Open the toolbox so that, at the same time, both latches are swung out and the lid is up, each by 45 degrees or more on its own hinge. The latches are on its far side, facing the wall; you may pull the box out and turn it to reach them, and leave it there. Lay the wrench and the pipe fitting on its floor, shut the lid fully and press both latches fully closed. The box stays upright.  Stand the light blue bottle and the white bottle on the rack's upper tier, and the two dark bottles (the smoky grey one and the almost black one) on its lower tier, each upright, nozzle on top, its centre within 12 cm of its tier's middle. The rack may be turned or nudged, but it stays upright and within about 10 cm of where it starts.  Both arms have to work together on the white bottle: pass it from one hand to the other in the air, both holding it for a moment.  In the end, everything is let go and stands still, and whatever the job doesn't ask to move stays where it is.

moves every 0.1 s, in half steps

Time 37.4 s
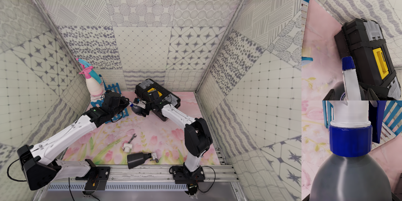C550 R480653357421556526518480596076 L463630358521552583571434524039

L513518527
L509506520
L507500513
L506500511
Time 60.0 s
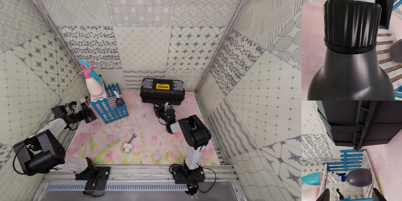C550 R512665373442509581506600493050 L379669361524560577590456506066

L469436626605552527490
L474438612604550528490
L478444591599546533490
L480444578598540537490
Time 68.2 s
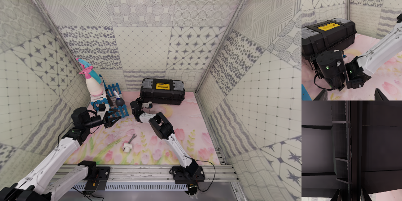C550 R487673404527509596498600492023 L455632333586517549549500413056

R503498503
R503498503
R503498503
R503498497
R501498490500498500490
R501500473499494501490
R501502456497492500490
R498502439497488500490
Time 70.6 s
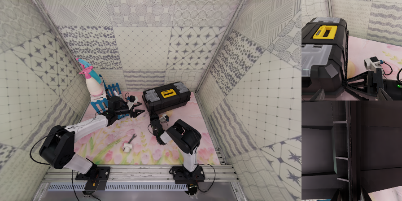C550 R510673362485515598504599486023 L493641353593519531532498405064

R571500447501476501490 L546506545508490494500
R577498450501478501490 L523502531504490496500
R579498451503478500490 L510504521503492497500
R581498454503480500490 L504506516501492499500
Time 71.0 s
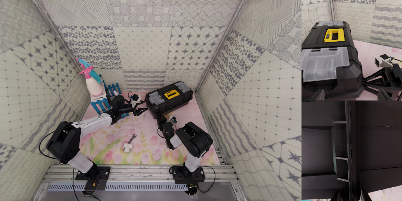C550 R522672355471514595505599486020 L497641356593517534534501406064

R583498455503480500490 L504510513499494499500
R583506455501480499485 L504510513499494499500
R583506455500478497485 L504512510
R580506455500478497485 L503510508
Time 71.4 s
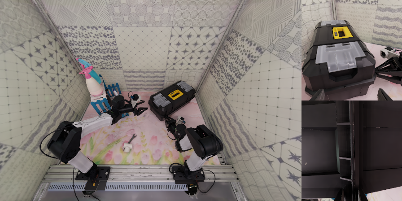C550 R536672350460513591506599488017 L497641357592517535536501407064

R577506452499478499490 L503508506
R570506448499476499490 L501506501
R566506444497474497490 L500504500
R559506440497472497490 L501504499
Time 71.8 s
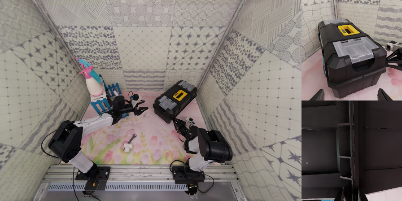C550 R552672345453513587508599489017 L497641358592516536537500407064

R553508437497472497490 L500504497
R543508430499468499490 L499504499
R537508427499464499490 L500504497
R526508430499466499490 L499504499
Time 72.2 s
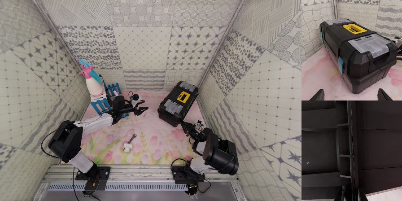C550 R566672337446515583509599488016 L497641358592516536537500407064

R518508433500466500490 L499504499
R499508443500470500490 L499504499
R485508452501474501490 L499504499
R471508461503480503490 L500504497
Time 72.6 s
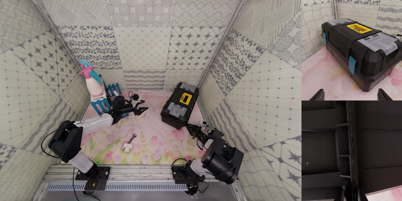C550 R573672332440517578511599487016 L497641358592516536537500407064

R463508467503484503490 L499504499
R461506474504486504490 L499504499
R463506481506488503490 L499504499
R466506483504490501490 L499504499
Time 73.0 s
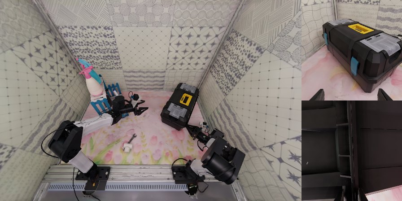C550 R572672331438516577511599488016 L497641358592516536537500407064

R467506485504490501490 L500504497
R469506483504490501490 L499504499
R469506483504490501490
R470506485504492501490
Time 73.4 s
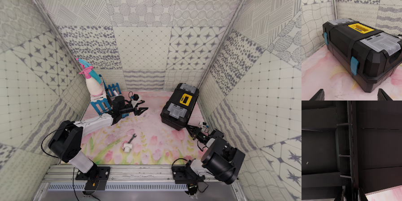C550 R572672330438516577511599489016 L497642358592516536537500407064

R473506488503492503490
R474506489501492501490
R476506490501494501490
R476506490501494501490
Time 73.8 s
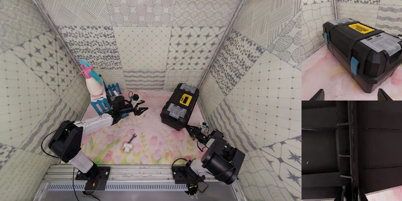C550 R571672330437515577510599489016 L497642358592516536537500407064

R476506490501494501535 L510510504499504501500
R479506490500494500535 L517520508499508501500
R483504495501494499527 L548548528497518500500
R500492506507496493500 L575562543500530497500
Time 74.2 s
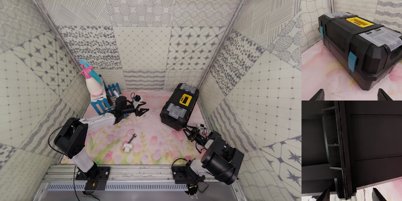C550 R568674327435515575507599486050 L499647359593519533534497406064

R511490503507498493500 L593580554506540494500
R520490500506498494500 L597590550510546490500
R528492483501500499500 L580592547515552484500
R529494464496502504500 L563590544521554479500
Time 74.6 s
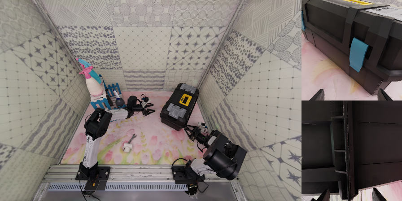C550 R571673328435516574511599489050 L514671370598518510512492401064

R485486441480500509510 L555552523520542480500
R433474423470494510510 L554516502518530484500
R404462429473486493505 L554478488517518488500
R405460446480480475500 L561460489518510487500
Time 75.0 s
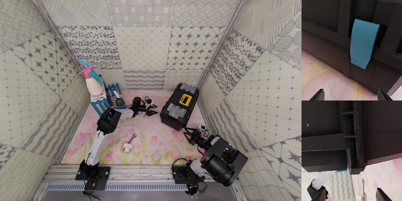C550 R563668319433521571515598484060 L521678372599513498498495400064

R425462471494476458500 L569470475514512491500
R446466489502478446500 L570490468508514494500
R466470503513484440500 L566500461503518497500
R483464517525490432500 L566500455501522499500
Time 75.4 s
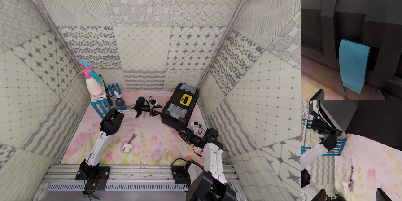C550 R550661315429535560543590498060 L530676369599510492492500400064

R498454528540496427500 L574498438500528500500
R506446537550500426500 L584500423500530500500
R512440542559506429500 L587498417500528500500
R516432546564512431500 L584500417501526499500
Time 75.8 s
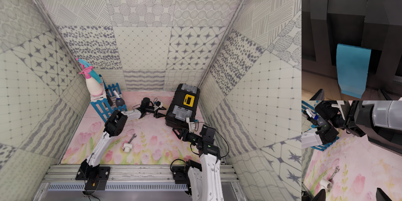C550 R545654316437542565570567525060 L540676361598510481481499402064

R520418548571518435500 L578498426501522499500
R523410548576524440500 L574498433501518499500
R527400544583530447500 L567500443500512500500
R529394539586534452500 L562500448500510500500
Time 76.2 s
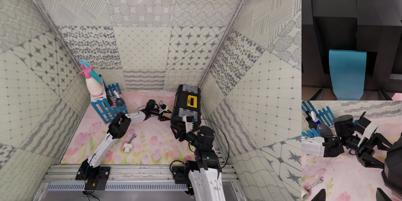C550 R543643319447532579584532543060 L549676353596509473473500404064

R534394534583538464500 L552500461
R536390529580540472500 L545498471
R540404525566538484500 L539500480
R538414521554536491500 L538502481
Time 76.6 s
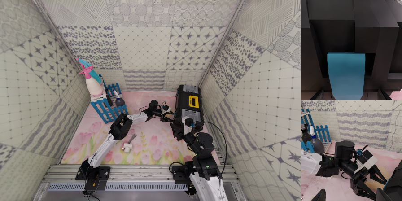C550 R542634320456512589590506543060 L552675350595509472471501404064

R538432518538530495500 L538502481
R534446514528524500500 L537502480
R531458511520520503500 L531502480
R527464510517516503500 L527502481
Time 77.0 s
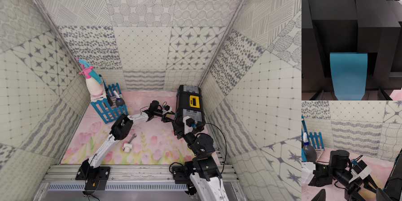C550 R544630321461506592592501539060 L554675350595509472471501404064

R524466507516514504500 L525502483
R524468507514514503500 L525502483
R518472504513512504500 L525502483
R513480504509508503500 L522502483
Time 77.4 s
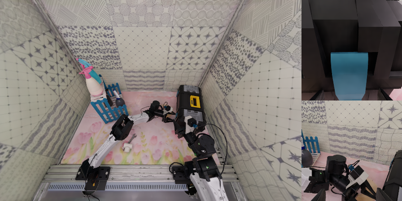C550 R546627322465501594594499535060 L556675349596509472472501404064

R507488501506504503500 L514504486500500500460
R501496501 L506502491500500500460
L497502497500502500460
L494502497500502500469
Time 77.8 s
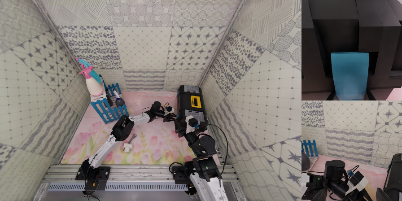C550 R547626322467498594594499533060 L558676348596510473473501404033

R500504500 L496502496500502500469
L496502496499502501469
R497504500 L496502496
R496504499 L496502496
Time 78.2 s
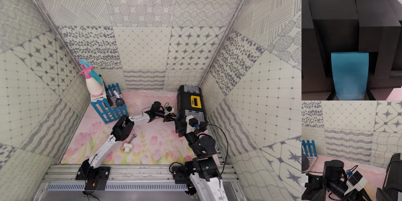C550 R547626322468498595595499532060 L558676348596510473473501404033

R496504499 L497502497
L497502497
R496502499 L496504499
R496502499 L497502497
L497504497
L497504497
L497502497
L497502497
L497502497
L497504497
L497504497
L497502497
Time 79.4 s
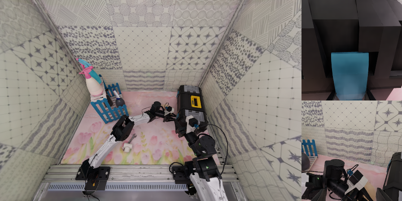C550 R547626322467499595595499533060 L558676348596509473473501404033

L497502497
L497502497
L496502496
L494502494499500501490
L489502492499494501490
L486502489499490501490
L483502489499486501490
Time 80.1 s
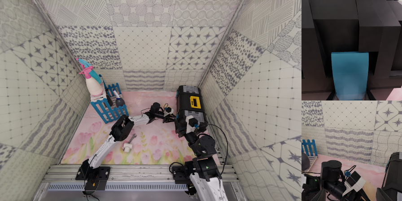C550 R547626322467499595595499533060 L556676346596509475475501403033

L484500493499482501490
L484500496500480503490
L484500502500478503490
L483498506500476503490
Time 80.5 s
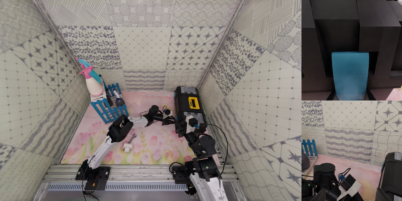C550 R547626322467499595595499533060 L554676342598509481481500402033

L482498507501472501490
L475498506501470501490
L469498506501466501490
L459498505501460501490
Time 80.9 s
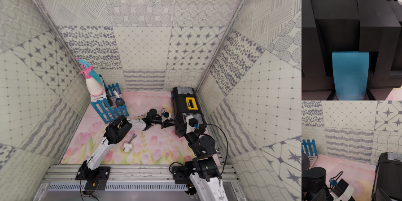C550 R547626322467499595595499533060 L551675338599509490490499401033

L452498503500456500490
L445498505501452501490
L441498509501448501490
L435498515501444501490
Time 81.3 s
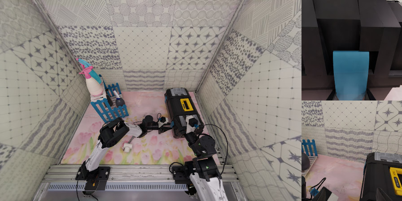C550 R547626322467499595595499533060 L544675330600509504504498400033

L434498519503442500490
L431498525503440500490
L428498531504436501490
L424500532503434503490
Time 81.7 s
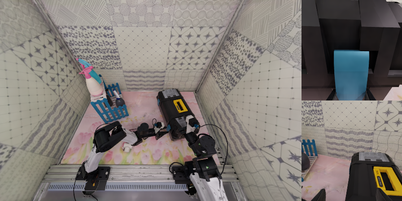C550 R547626322467499595595499533060 L536675323598509520520498402033

L420500534503432503490
L416500538503430503490
L411500539503428503490
L407500541503426503490
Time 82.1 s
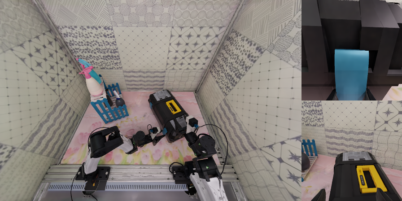C550 R547626322467499595595499533060 L528675317593508537537497407033

L404500541503422503490
L400502545503420506490
L396502547503420506490
L399502552503422506490
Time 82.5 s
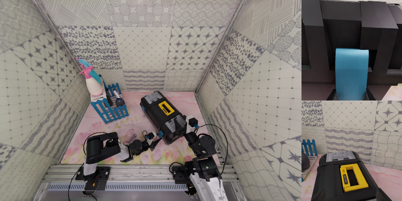C550 R547626322467499595595499533060 L521675312585508552553497415033

L403504554503426506490
L419504563503436506490
L427504569502444507490
L434504573502448507490
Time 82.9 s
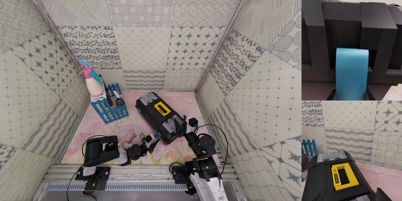C550 R547626322467499595595499533060 L518675310580508559559497420032

L437504573502450507490
L437504573502450507490
L437504573502450507490
L439504571502452507490
L439504571502452507490
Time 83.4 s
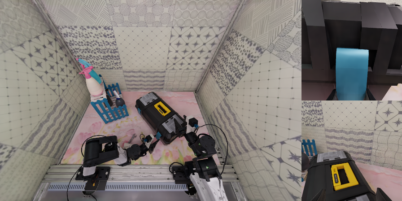C550 R547626322467499595595499533060 L517675310580508559560497420032

L440504570502452507490
L444504569503452506490
L448504564503454506490
L450504560503456506490
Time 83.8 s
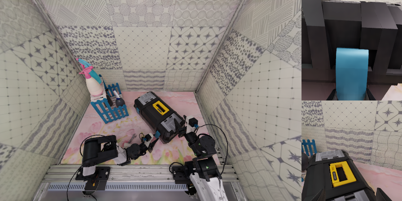C550 R547626322467499595595499533060 L516675312578509562563497422032

L455504554503460506490
L458504549503462503490
L464504540503466503490
L468504533503472503490
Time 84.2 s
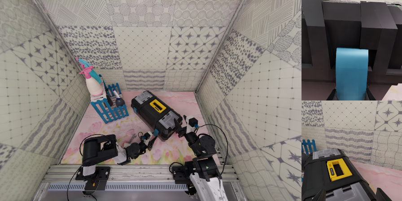C550 R547626322467499595595499533060 L513675315573509567568497427032

L473504527503476503490
L478504523503478503490
L478504520503478503490
L478504520503478503490
L478504520499480507490
L478504517494482511490
L478502512483486523490
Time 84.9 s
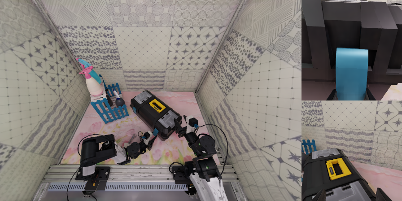C550 R547626322467499595595499533060 L513675316572512568569498427032

L479502505474490533490
L480504500467494540490
L487506496464500543490
L493506487461504546490
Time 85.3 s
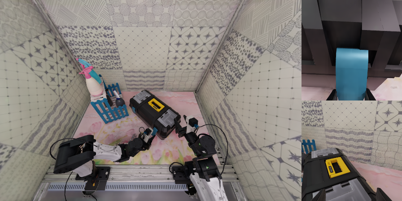C550 R547626322467499595595499533060 L510673316567535566570498429032

L494506480460508547490
L494506472455510549490
L491506466454510550490
L488506461453510551490
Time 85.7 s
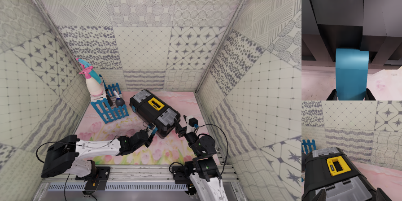C550 R547626322467499595595499533060 L508671316556560556571499430032

L487504456451512550490
L485502455451512550490
L488504455451512550490
L490504456452510546490
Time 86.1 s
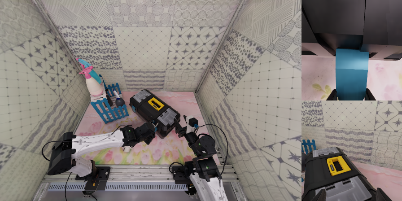C550 R547626322467499595595499533060 L506668315541582541571500430032

L490506456455510543490
L492510459464510534490
L492514459471510527490
L495518462478510520490
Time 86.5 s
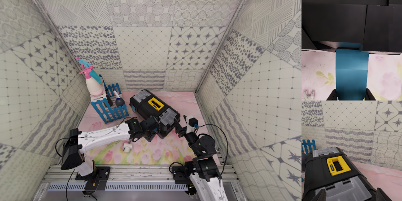C550 R547626322467499595595499533060 L506666315530591530571500430032

L498520462482510513490
L498522462485510510525
L500522463485510510525
L500522463486510509522
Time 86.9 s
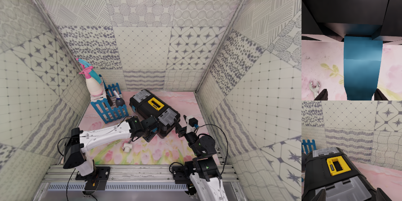C550 R547626322467499595595499533060 L501668314520594527571504430056

L525508466490510496500
L539492474494508486500
L539486480496506484500
L535486487497504486500
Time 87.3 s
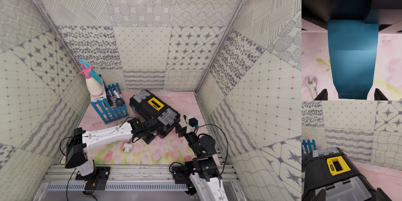C550 R547626322467499595595499533060 L501670310520595522569503428056

L528486497500502486500
R487508499497498492500 L516480498501500490500
R477516497497494483500 L501474493501500493500
R449538492494488460500 L476462490501498493500
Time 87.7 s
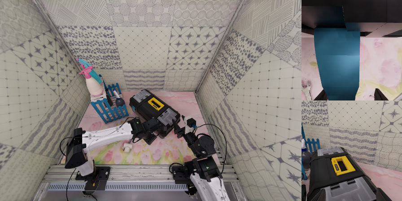C550 R543626321462500593593496537060 L504669310524595521568499427056

R435562492491488441500 L457450489503496491500
R425580485492486422500 L435468532503492477500
R436588485498490411500 L420498573504490467500
R453584482507496404500 L422530611507488456500
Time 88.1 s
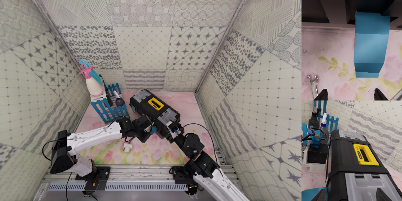C550 R526637316449517584578468554060 L493667314532592522572492431056

R463578481514496402500 L444540624513492446500
R477568480523498402500 L472528615526502436500
R488562483530498403500 L487510608536506429500
R496558484537500405500 L491488601547508429500
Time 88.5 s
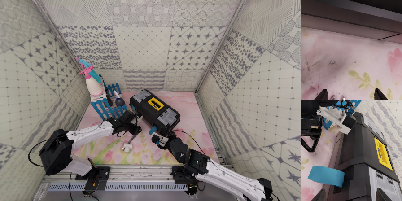C550 R517648310451533581547432556060 L482680330550582529574477436056

R500556486541500406500 L491472598556510431500
R498562484544504412500 L486456589564510437500
R497566486547508417500 L477450584570508443500
R493560487547512434500 L466452573572506452500
